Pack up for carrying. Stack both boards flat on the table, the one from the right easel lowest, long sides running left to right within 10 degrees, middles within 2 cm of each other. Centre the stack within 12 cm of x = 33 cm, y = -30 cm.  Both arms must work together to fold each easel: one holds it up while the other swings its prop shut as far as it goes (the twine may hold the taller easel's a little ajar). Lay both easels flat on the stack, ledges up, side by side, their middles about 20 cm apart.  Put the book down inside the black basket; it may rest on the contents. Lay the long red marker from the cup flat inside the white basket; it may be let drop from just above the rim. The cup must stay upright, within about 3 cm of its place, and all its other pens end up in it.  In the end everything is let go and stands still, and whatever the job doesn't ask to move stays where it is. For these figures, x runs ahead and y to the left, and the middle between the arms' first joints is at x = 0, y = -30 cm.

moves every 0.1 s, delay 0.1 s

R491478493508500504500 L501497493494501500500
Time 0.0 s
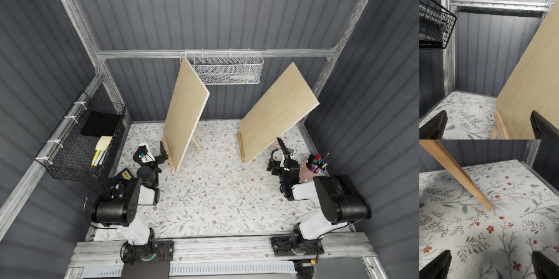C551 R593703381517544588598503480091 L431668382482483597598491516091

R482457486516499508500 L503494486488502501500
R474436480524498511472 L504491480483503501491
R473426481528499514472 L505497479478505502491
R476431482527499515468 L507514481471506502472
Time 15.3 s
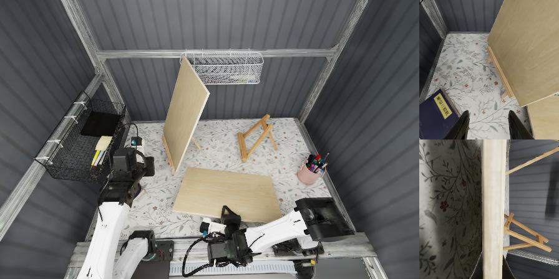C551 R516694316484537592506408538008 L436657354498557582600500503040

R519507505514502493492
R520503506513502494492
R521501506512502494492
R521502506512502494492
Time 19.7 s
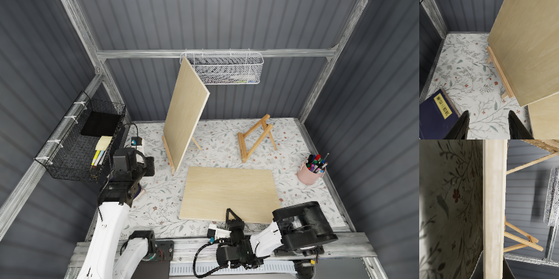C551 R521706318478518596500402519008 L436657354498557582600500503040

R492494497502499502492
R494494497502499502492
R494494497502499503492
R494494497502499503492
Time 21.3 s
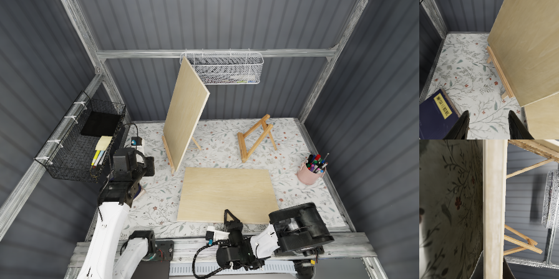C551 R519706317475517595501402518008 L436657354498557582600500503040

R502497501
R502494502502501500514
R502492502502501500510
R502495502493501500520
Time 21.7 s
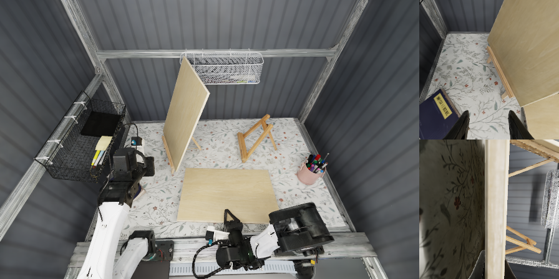C551 R519705317476516596500401516015 L436657354498557582600500503040

R501501502483500502510
R500508502474499503526
R500521501467496502520
R500534498461494499516
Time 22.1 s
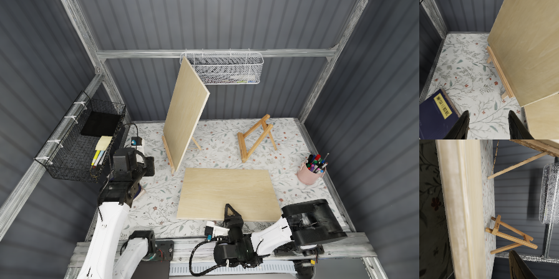C551 R519698319479519596505402520044 L436657354498557582600500503040

R499539495459494499506
R496540489459493500500
R493540482459493502500
R492536471466493502500
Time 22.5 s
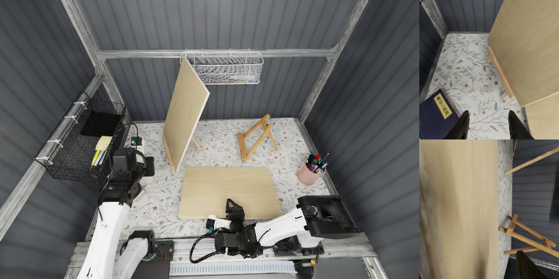C551 R521701322480540590504409541055 L436657354498557582600500503040

R491531463472494502500
R491527466477494502500
R492526466479495502500
R494526469480497502500
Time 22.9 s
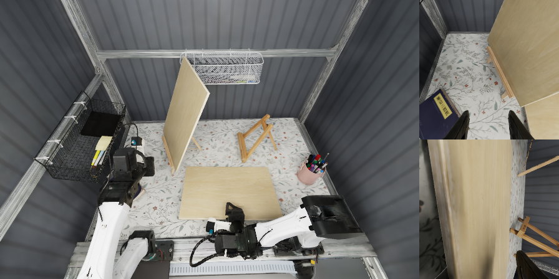C551 R521703318479548585504414550056 L436657354498557582600500503040

R494525468481497501500
R495525473482497501500
R497525476483498500500
R498524477483499500500
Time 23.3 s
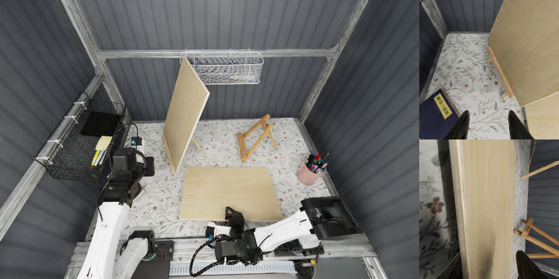C551 R520703314476550583504415553056 L436657354498557582600500503040

R498524475484498499500
R498524475484498499500
R499523476484499499500
R499523479484499498500
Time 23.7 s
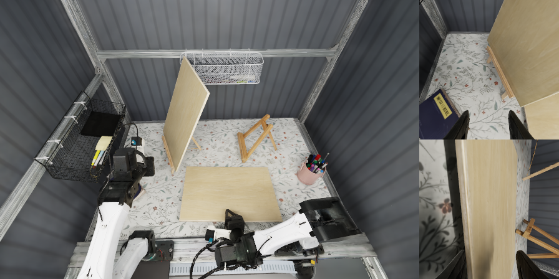C551 R519704310475551582505416554056 L436657354498557582600500503040

R500523482485499498500
R501523484485499498500
R502524485485499497500
R504528484484498495500
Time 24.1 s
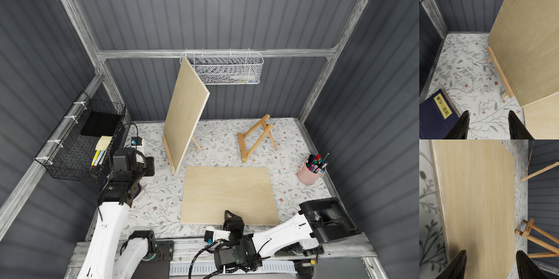C551 R518702310474549583508415553056 L436657354498557582600500503040

R505530484483498495500
R505530484483497494500
R505529484484497494500
R504526485485497494500
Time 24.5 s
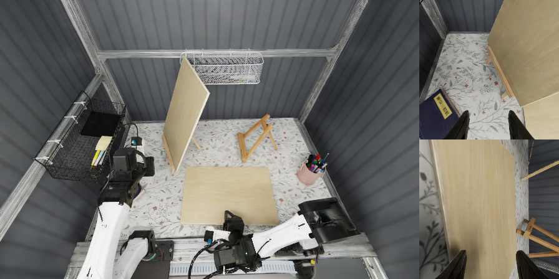C551 R518703309475551582509416554056 L436657354498557582600500503040

R504523487486497495500
R503519489488498496500
R503515491490498497500
R501511492492499498500
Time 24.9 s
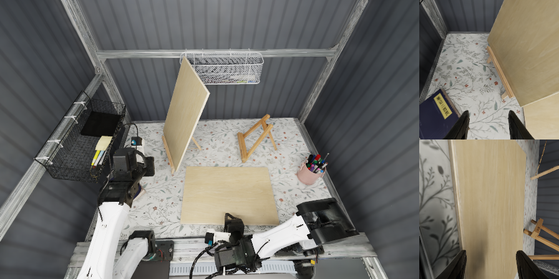C551 R519707307475556579505420559056 L436657354498557582600500503040

R501508494494499498500
R500505496496499499500
R499503498
hold
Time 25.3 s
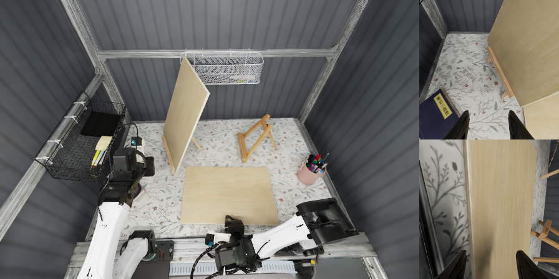C551 R519709306476561575503423564056 L436657354498557582600500503040

hold
hold
hold
R499485494 L514496503508502507500
R499472488 L529491507517504513500
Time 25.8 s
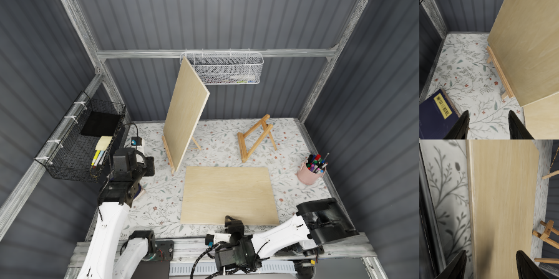C551 R519709305476562575503424565056 L436657354497557582600501503040

R516462502495508505500 L541487510525504518500
R534456520490516511500 L537479513530499519500
R554458537487524515500 L530473516532492518500
R564466543486527515500 L526469516532489515500
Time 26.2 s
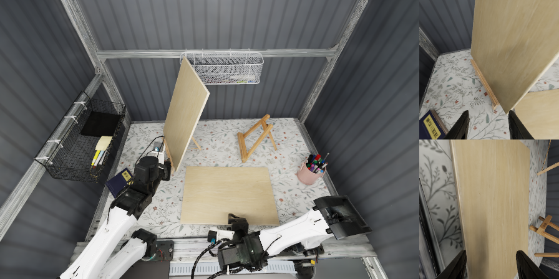C551 R523699307477565573514428568056 L454658355502541591598518490040

R567474539487527514500 L520468513529486512505
R565477536488527514500 L516470511526485510505
R562477533490527515492 L514472507522485507500
R560478531492527515492 L514473505520486505500
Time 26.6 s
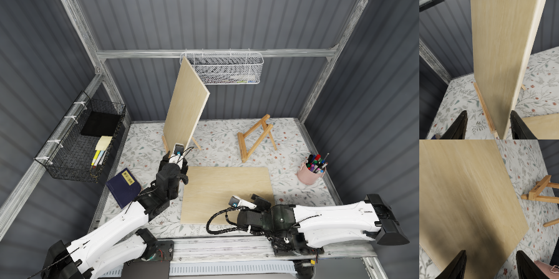C551 R544688322486570571549443566054 L466654359494518598594534500045

R558478527494525515491 L517474504518486504500
R554477525497524515495 L520478505516485505500
R551474524500524516494 L520480505514485504500
R547471525502523517500 L517477506513484501500
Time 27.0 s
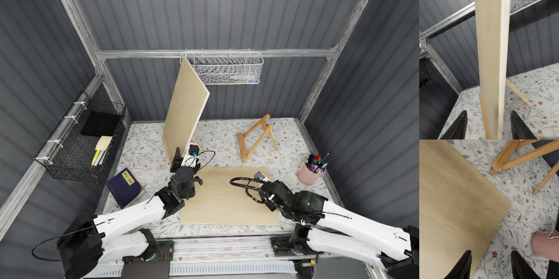C551 R565681334499571570578457545043 L475651362484503599590542514045

R545466526506523518500 L513472506512485498500
R543464528508522518500 L512472505511486496500
R541460530513521519500 L505479501508490496500
R542456533516520519500 L500486499505494497500
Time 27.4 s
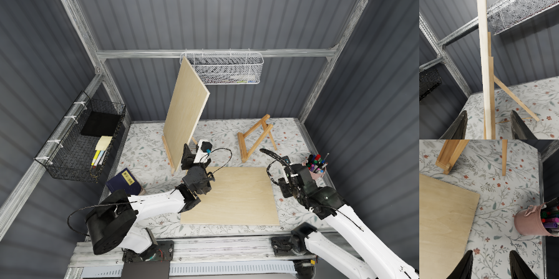C551 R585675341513571569594469513040 L482648365471493595585543529045

R544453535519519519500 L496490497503497498500
R546452538521518519500 L498492498
R538455536521512517500 L500495499
R530457532521507514500 L501496500
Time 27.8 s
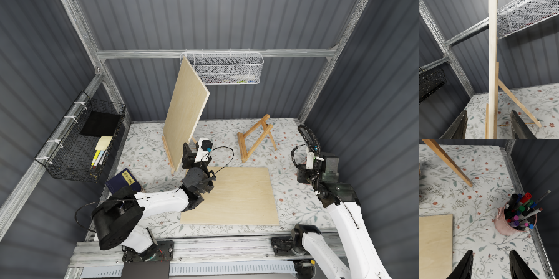C551 R604667349524567570597487479040 L481645364467491594585540534045

R512463524518501508500 L501497500
R500468518515497504500 L501498500
R494473513512496502500
R496475509510498501500
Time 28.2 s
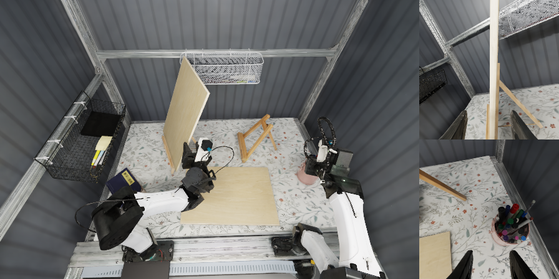C551 R610664354522564574596497473040 L481645364467490594585540534045

R498476508509499500500
R499477507509499500500
R499480506508499499500
R499487504505499500500
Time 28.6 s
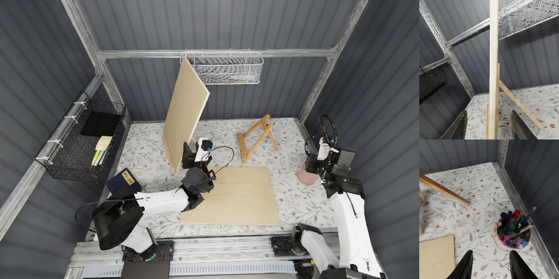C551 R610660356521560577597499474040 L481645364467490594585540534045

R500493501
R500497500
R501501499
R501502499
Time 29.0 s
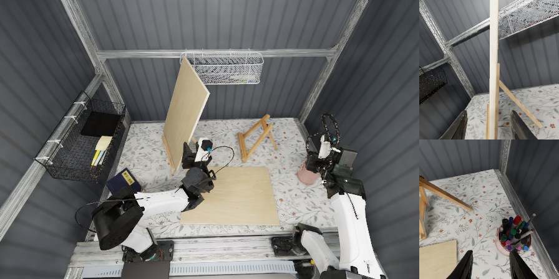C551 R609657357520557579597500475040 L481645364467490594585540534045

R501502499
R501502499
R501502499
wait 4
L500500506
L500501513500502500500
L497501518
L495503521
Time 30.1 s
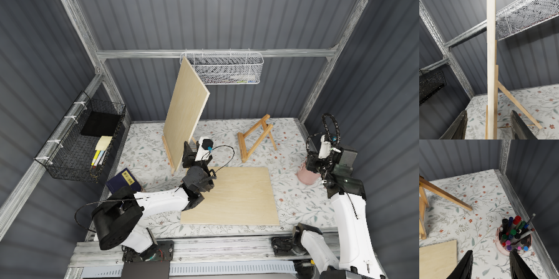C551 R609657357520557579597500475040 L481644366468490594585541533045

L494504522
L495504523
L495505525
L496507525
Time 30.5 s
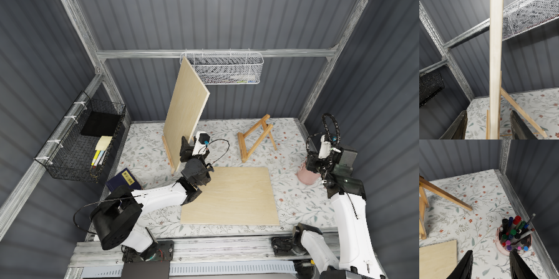C551 R609657357520557579597500475040 L478643372468490594585540534045

L499509520
L500511518
L500511516
L498509516
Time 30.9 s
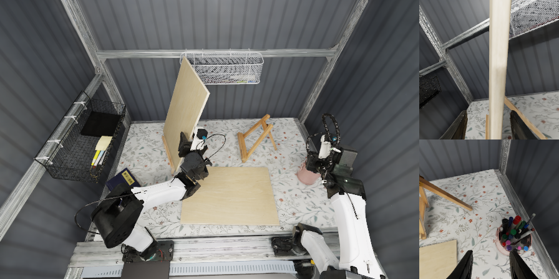C551 R609657357520557579597500475040 L477643377469490594586540533045

L498509515
L498509513
L498509513499499500500
L497509513
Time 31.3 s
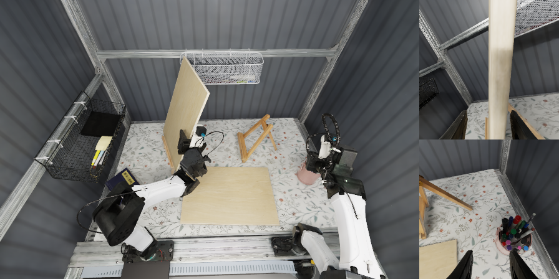C551 R609657357520558579597500475040 L476643380469490595586540532045

L497509512
L497509509
L498509506
L499509505499499500460
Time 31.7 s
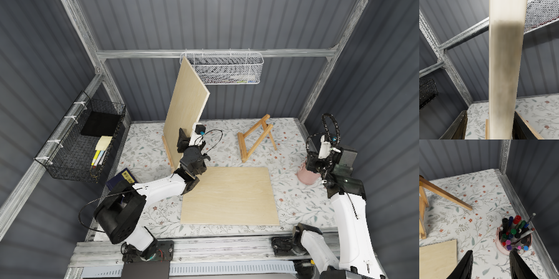C551 R609657357520558579597500475040 L475643382469489594585540533045

L499509505499498500460
L499509505499498500477
L497508504499498500492
L496507503498498500492
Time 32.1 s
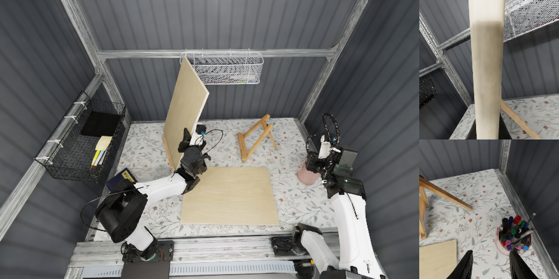C551 R609657357520558579597500475040 L476643382469489594586540533008

L496507502498498500492
L497507502
L497507502
L497507501
L497507501
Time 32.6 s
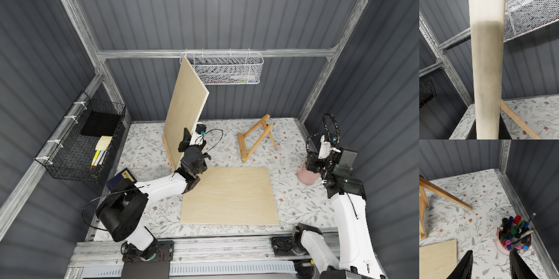C551 R609657357520558579597500475040 L476643383469489594586540533008

L498507500
L498506500
L498506500
L498506500
L498506500
L498506500
L498506500
L498505500
L498505500
L498505500
L498505500
L498505500
L498505500
L498501498501499499492
L498496495504499497492
L500490493505499497492
L502482491507499497492
L503472487508499499492
L504462483509500501492
